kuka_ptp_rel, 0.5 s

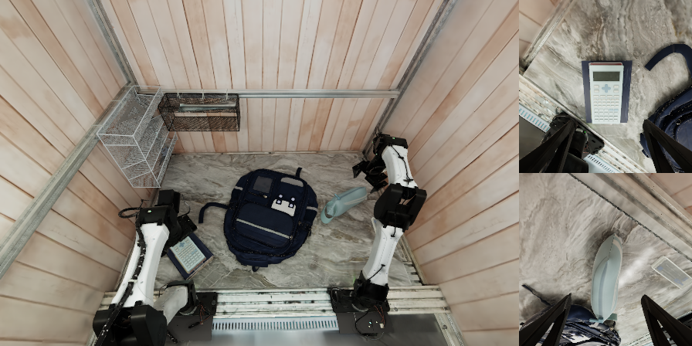R joints -15 131 130 -87 -1 45, 431 -419 128, 4 3 -100, -86 -50 -4, 93. L joints 5 62 56 -75 -7 -39, 184 344 145, 15 14 -98, 70 -72 0, 93. Camera -117 52 888, 63 -1 -78, -2 -100 0

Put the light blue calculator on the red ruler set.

R: GRIP(93.4)
L: PTP_REL {A1 0.19, A2 -0.07, A3 -0.03, A4 0.07, A5 0.23, A6 0.14}
L: GRIP(93.4)
